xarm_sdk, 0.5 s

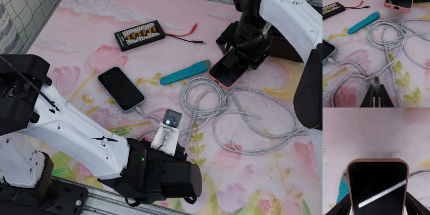R 448 -62 79, 15 3 -99, -44 -89 -10, 73. L 183 53 57, 83 -7 -55, -11 -99 -3, 9. Camera -126 -15 720, 50 15 -85, 26 -96 -1
right.set_servo_cartesian([447.9, -61.9, 78.7, -174.4, -6.6, -26.9])
right.set_gripper_position(707)
left.set_servo_cartesian([183.0, 52.8, 57.0, -176.8, -56.4, -9.0])
left.set_gripper_position(91)

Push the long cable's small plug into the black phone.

right.set_servo_cartesian([373.4, -61.5, 121.3, -178.2, -7.9, -36.2])
right.set_gripper_position(304)
left.set_servo_cartesian([185.4, 43.2, 112.2, -184.3, -60.0, -29.2])
left.set_gripper_position(0)
